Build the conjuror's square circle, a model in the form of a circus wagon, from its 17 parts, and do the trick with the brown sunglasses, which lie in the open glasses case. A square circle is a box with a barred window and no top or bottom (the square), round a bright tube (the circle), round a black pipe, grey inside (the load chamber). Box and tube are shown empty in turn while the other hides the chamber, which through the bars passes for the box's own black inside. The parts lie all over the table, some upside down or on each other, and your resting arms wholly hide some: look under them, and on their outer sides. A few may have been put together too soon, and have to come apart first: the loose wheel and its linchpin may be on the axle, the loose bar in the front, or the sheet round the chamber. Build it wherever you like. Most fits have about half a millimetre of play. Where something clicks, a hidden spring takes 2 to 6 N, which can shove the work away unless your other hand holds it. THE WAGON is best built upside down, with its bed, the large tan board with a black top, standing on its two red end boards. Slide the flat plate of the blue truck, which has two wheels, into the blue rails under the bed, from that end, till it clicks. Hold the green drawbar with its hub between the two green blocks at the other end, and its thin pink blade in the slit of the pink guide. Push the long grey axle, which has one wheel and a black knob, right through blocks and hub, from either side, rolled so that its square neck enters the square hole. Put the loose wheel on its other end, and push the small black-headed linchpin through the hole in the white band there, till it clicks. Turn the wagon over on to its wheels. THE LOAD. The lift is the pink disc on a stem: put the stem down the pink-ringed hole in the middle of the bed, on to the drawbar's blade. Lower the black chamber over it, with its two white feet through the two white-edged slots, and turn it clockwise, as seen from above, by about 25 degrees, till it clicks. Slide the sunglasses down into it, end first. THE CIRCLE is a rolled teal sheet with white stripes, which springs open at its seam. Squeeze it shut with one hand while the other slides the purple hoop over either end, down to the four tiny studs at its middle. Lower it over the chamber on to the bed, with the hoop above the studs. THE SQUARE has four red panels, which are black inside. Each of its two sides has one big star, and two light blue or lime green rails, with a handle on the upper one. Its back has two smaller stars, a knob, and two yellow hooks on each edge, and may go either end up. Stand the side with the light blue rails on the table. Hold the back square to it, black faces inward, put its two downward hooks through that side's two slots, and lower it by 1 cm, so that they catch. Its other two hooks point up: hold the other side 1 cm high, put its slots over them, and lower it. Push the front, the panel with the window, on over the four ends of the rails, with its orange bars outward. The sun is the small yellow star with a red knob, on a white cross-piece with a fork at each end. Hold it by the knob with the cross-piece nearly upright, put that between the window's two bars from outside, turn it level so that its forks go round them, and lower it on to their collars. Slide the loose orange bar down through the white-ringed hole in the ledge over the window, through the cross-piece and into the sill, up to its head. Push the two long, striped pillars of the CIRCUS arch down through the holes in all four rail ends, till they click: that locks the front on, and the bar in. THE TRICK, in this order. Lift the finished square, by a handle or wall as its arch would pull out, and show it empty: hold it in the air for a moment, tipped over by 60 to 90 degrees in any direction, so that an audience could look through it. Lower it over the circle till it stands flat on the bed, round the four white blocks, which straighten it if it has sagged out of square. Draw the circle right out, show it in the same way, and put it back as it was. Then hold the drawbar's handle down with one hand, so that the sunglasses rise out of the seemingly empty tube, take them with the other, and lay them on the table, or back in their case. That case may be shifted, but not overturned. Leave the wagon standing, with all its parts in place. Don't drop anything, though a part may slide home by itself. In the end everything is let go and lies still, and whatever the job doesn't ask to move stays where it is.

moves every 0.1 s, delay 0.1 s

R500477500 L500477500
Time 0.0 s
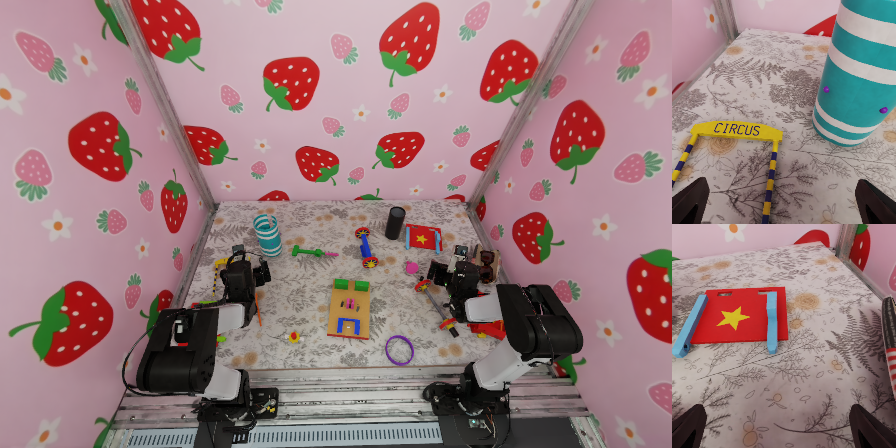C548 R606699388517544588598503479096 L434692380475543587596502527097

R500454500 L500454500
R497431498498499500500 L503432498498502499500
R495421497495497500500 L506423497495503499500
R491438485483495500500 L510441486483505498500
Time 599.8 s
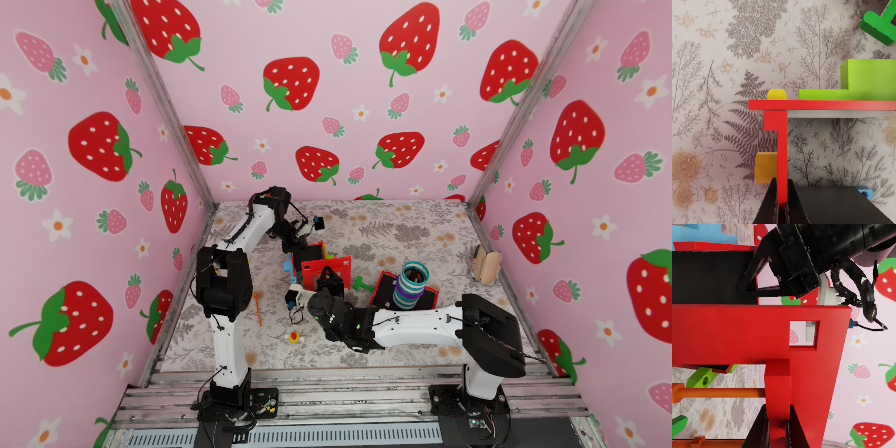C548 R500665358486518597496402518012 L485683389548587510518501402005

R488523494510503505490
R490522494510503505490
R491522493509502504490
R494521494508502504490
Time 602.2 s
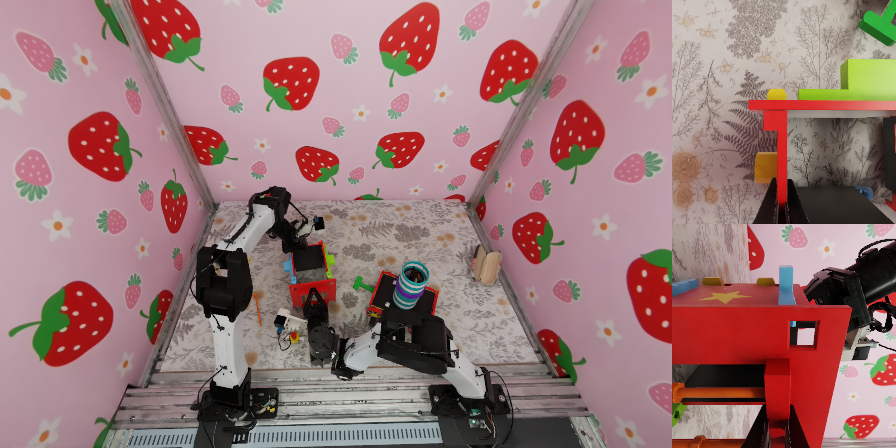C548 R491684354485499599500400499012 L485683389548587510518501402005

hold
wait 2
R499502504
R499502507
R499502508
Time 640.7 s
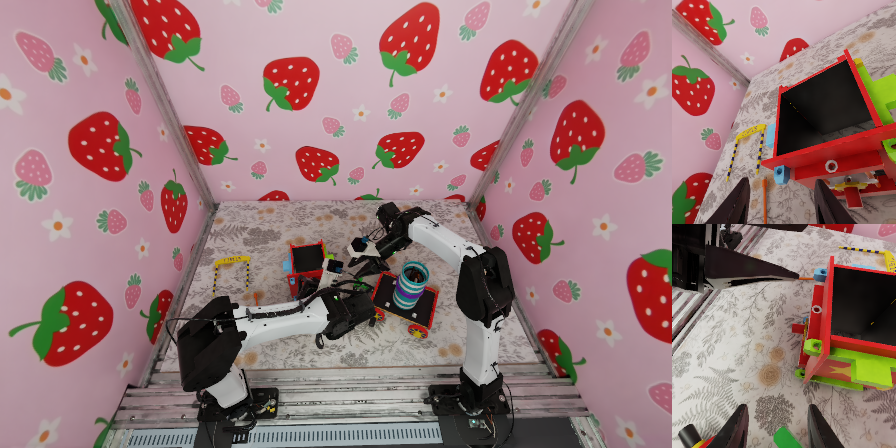C548 R519674362425560471463499593041 L487666353457532584579559518043

L467473499477493487500
L469482498477494485500
L472489498477494483500
L475493499478495481500
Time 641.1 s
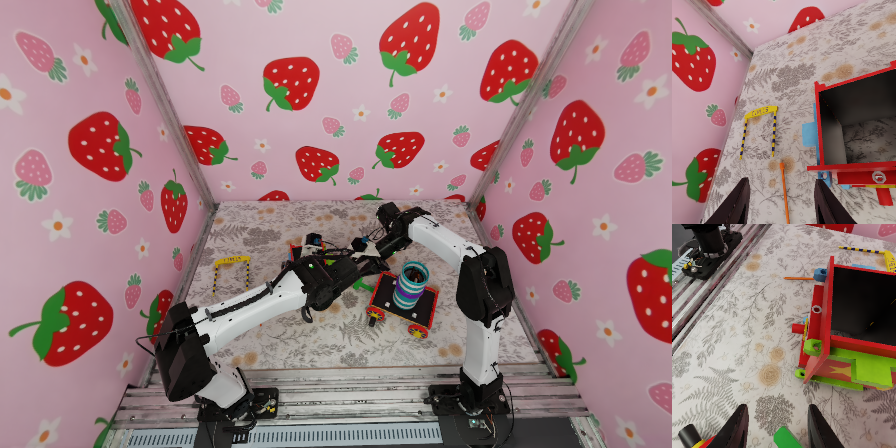C548 R519674362425560471463499593041 L476656356453552571583552518043

L477496499479495480500
L479497499480496479500
L481499499481496478500
L483499500482496477500
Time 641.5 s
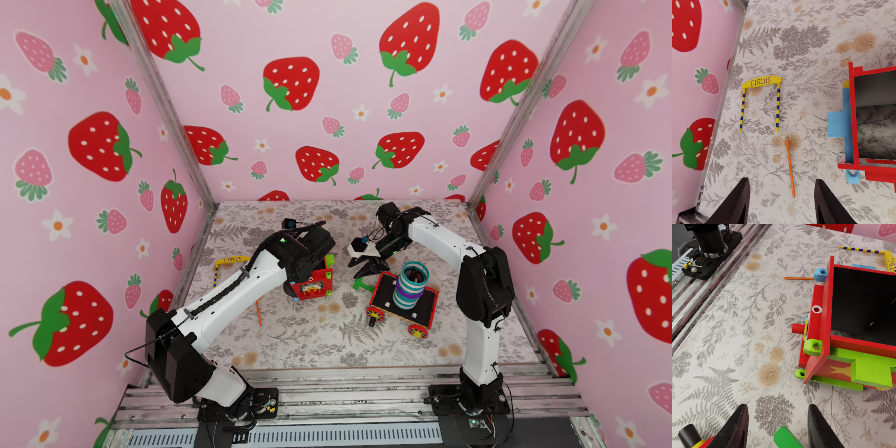C548 R519674362425560471463499593041 L464655358455573551589541520043

L484503500483497477500
L486507501483497477500
L487516503483498478500
L489520505483498477500
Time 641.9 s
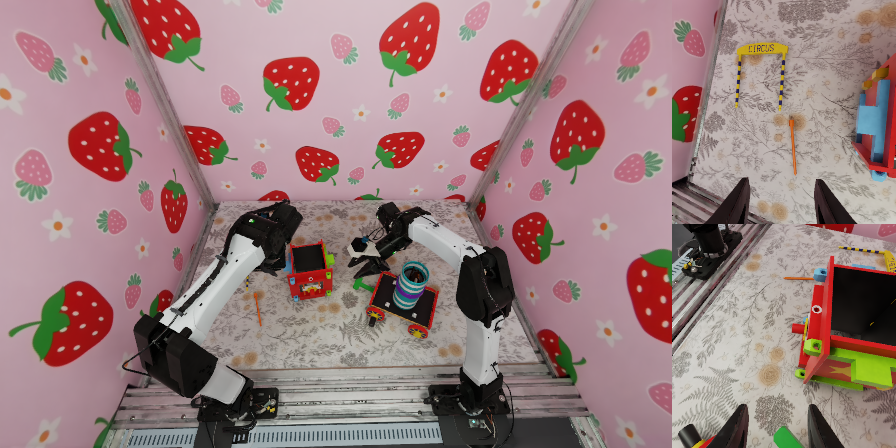C548 R519674362425560471463499593041 L453658359464588532592529525043

L491526505486498478500
L494530507488498479500
L499527507492500481500
L502533507494501484500
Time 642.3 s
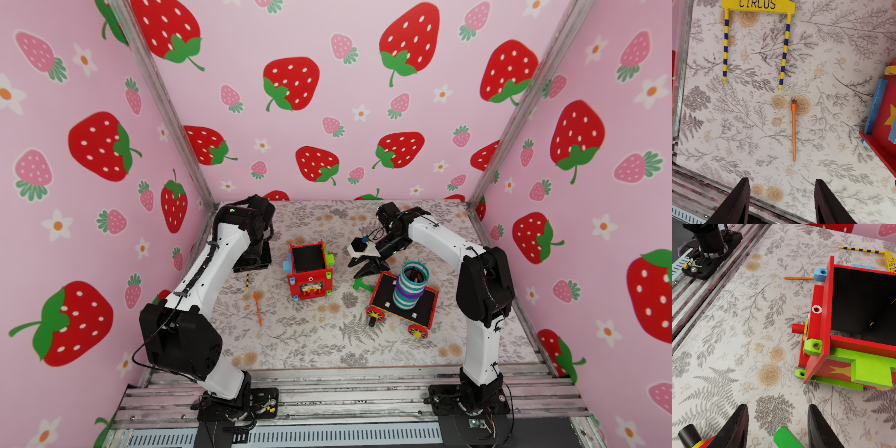C548 R519674362425560471463499593041 L446666359475596515593520530043

L503537508497501485500
L502540510498501486500
L504527512501502489500
L504527515502501490500
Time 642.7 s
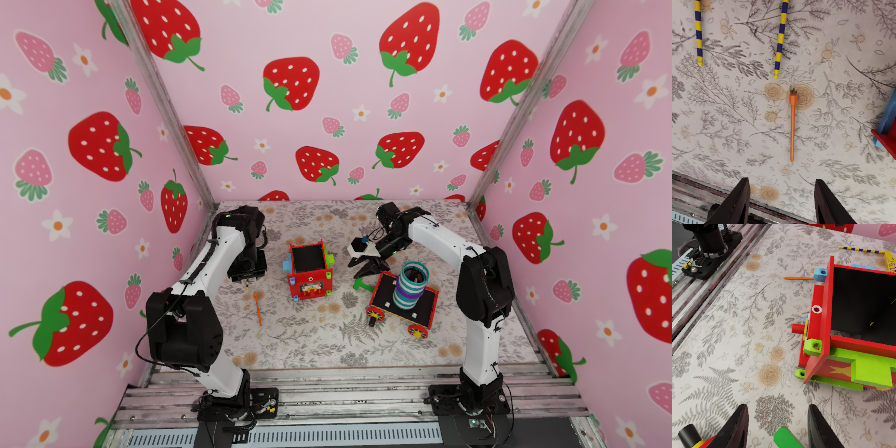C548 R519674362425560471463499593041 L443680358484599503594514532043

L503529515503501490500
L501535513501500489500
L501528512502500490500
L503522514503501491500
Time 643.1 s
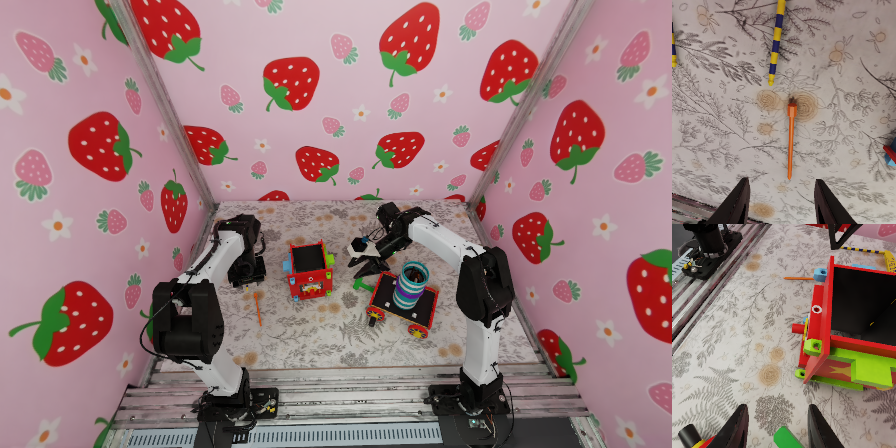C548 R519674362425560471463499593041 L441689359488599500594511534043

L504518515505501492500
L504518513504501492500
L503517511503501492500
L504513511503501493500
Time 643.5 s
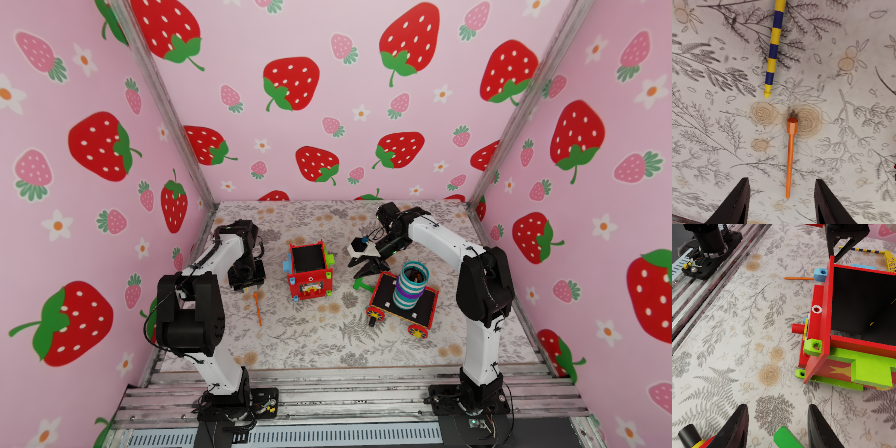C548 R519674362425560471463499593041 L440696360491600498593509535043

L504510511503501493500
L504509509503502493500
L504508508503502493500
L504508507503501494500
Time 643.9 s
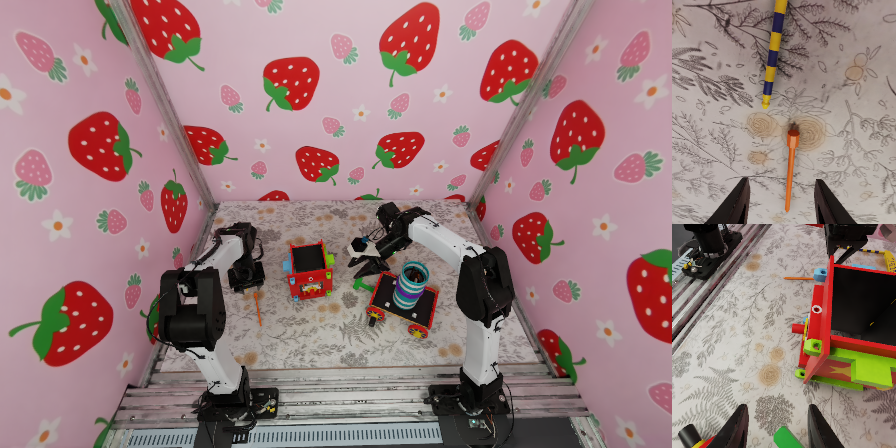C548 R519674362425560471463499593041 L440700361493600498593508536043

L505508508503501494500
L505506508503501494500
L505503508503501494500
L505501507504502494500
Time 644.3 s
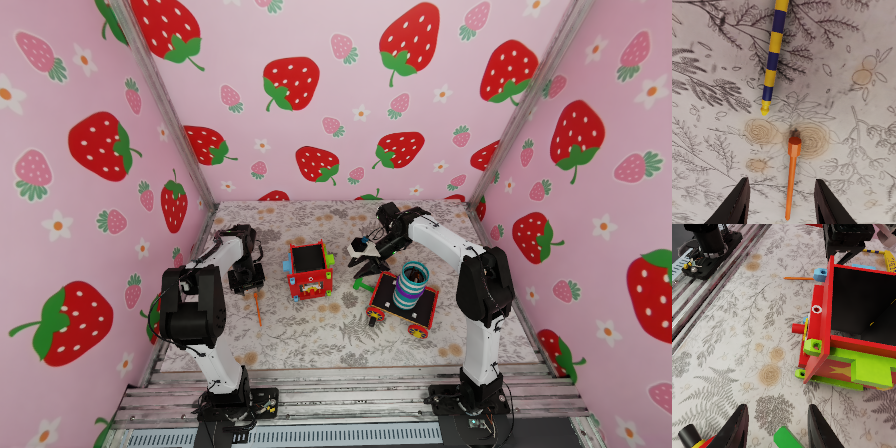C548 R519674362425560471463499593041 L439702361494600497593507536043

L506500507504502495500
L506499507504502495500
L506499507503502495500
L505498505503501495500
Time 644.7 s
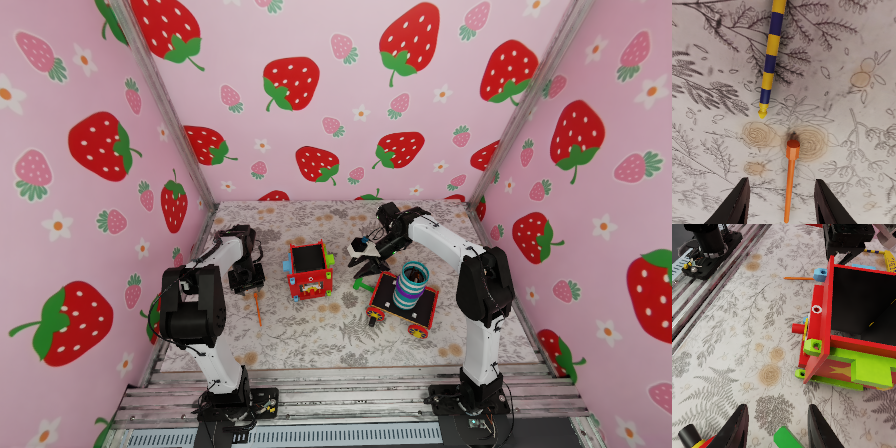C548 R519674362425560471463499593041 L440703362496600498593505535043

L503498504502501497500
L502498503
L501498502
L500498501
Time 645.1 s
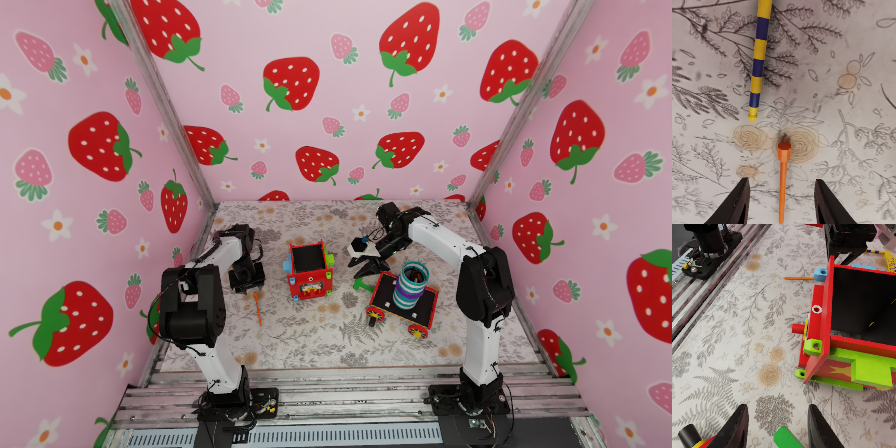C548 R519674362425560471463499593041 L440703362498600499594502535043

hold
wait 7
L500506501501501500493
L501513501502501500493
L501517500
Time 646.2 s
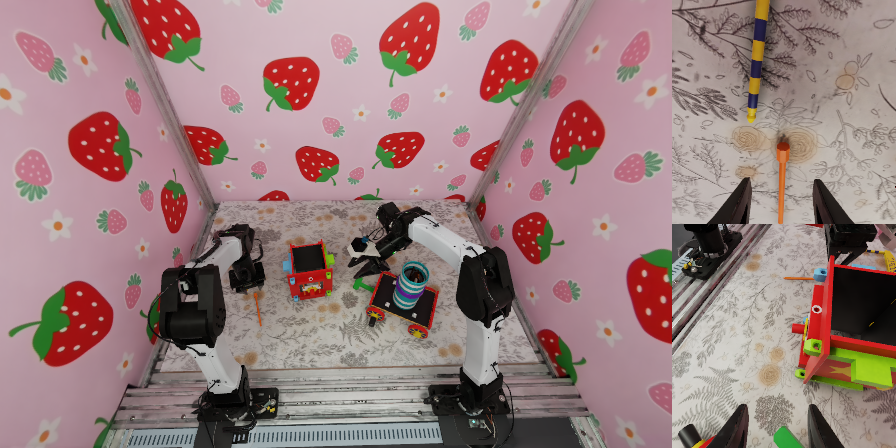C548 R519674362425560471463499593041 L441703363499600500594501534039

L501520498501502501500
L501515499
L501514500
L500514500
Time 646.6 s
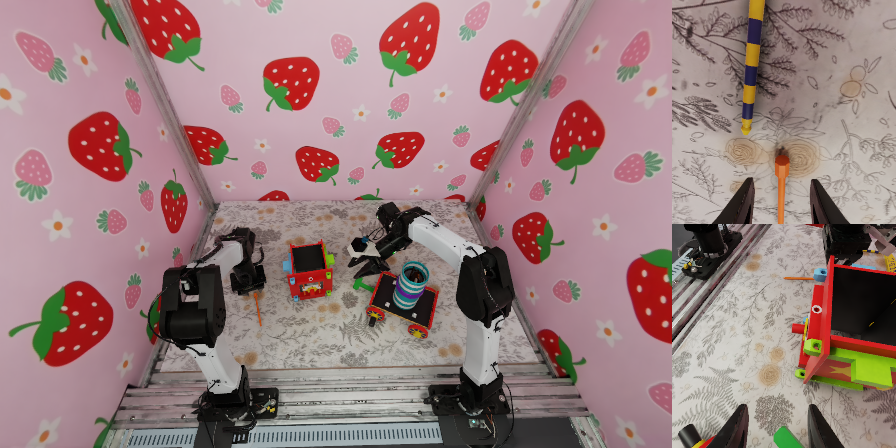C548 R519674362425560471463499593041 L441707363499600503594500534037

L500516498
L500517497
L500519496497500500500
L500517495497501500500
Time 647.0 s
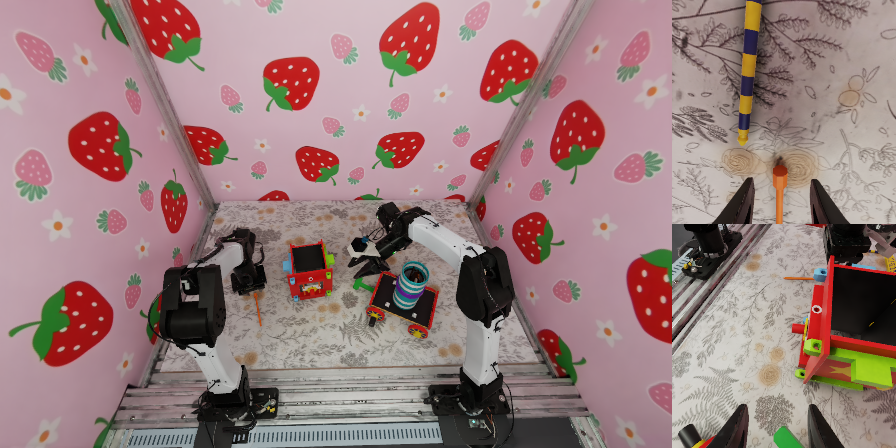C548 R519674362425560471463499593041 L441708364498600504594500534037

L500514495497501500500
L500512495497501500500
L501511495497500500500
L501511494497500500500
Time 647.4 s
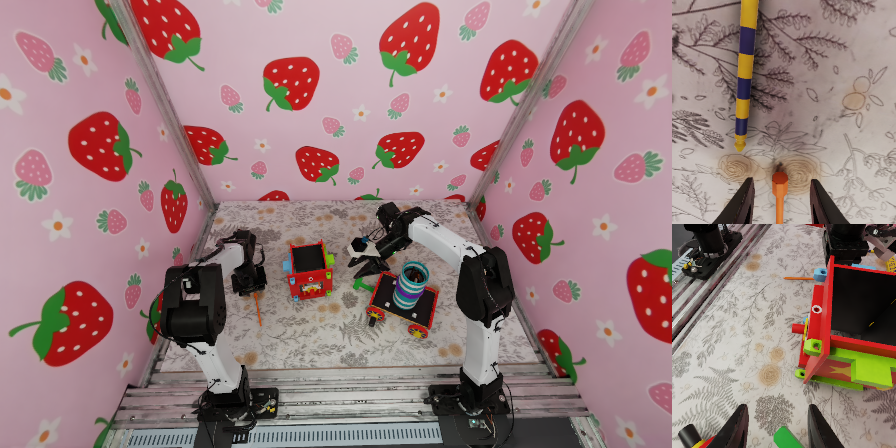C548 R519674362425560471463499593041 L441709364498600504594500534037

L501510494496500500500
L500509494497500500500
L500505496
L500502498
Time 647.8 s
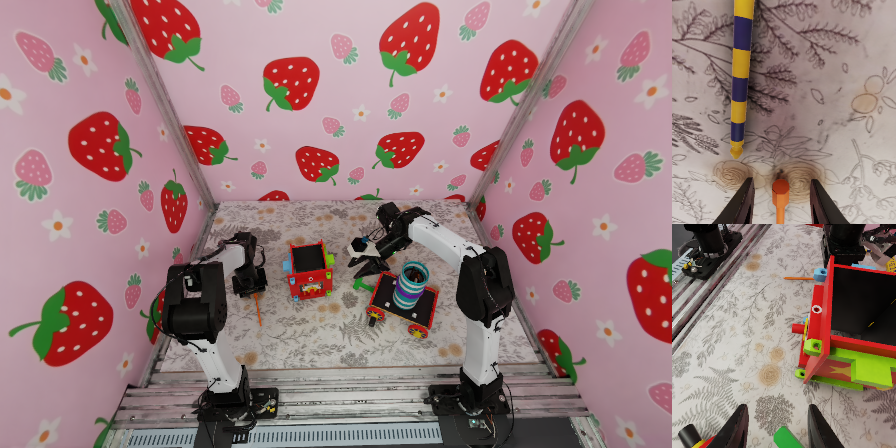C548 R519674362425560471463499593041 L441712363499600502594501533037

hold
hold
hold
L500499501500500500464
L500500500500500500464
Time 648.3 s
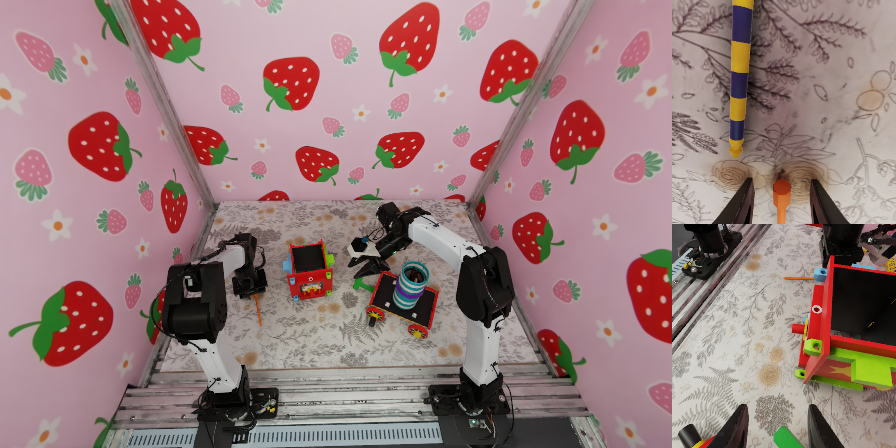C548 R519674362425560471463499593041 L441712362499600501594501533026

L500500500500500500485
L500499501500500500492
L500499500500500500492
L500500500500500500492
L500496500
L500492500
L500481500
L500470500
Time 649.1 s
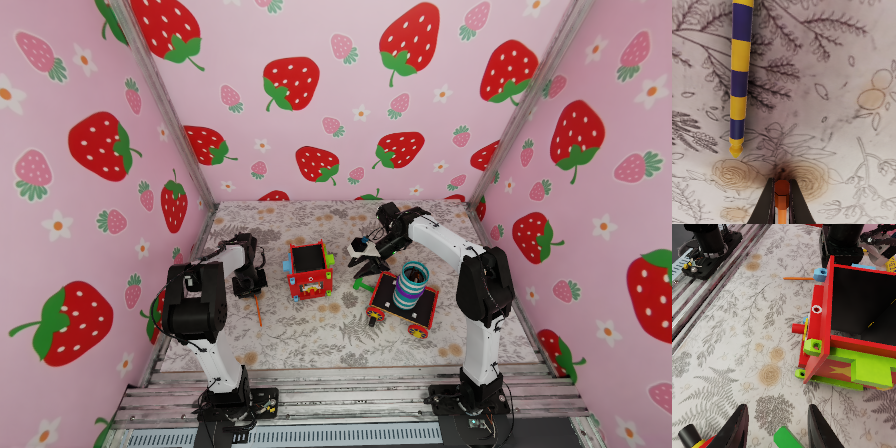C548 R519674362425560471463499593041 L441712362499600501594501533010

L500472502
L500478501
L500485499
L500489499
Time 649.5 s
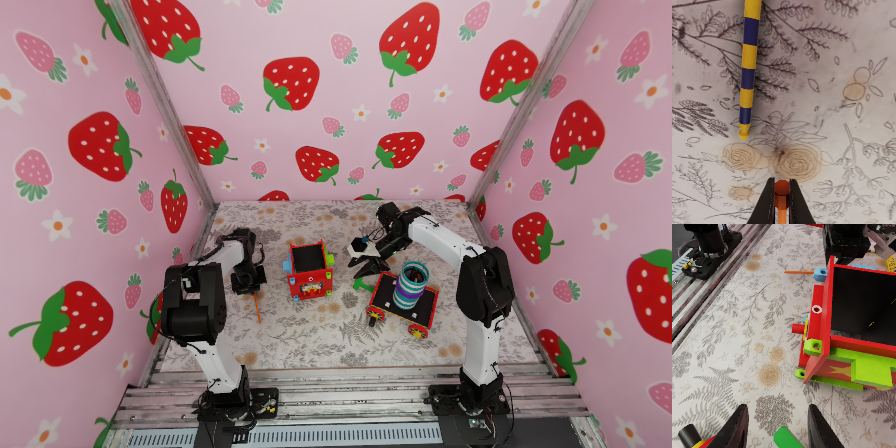C548 R519674362425560471463499593041 L441708362499600500594501533010

L500489501
L500489502
L500489503
L500492503
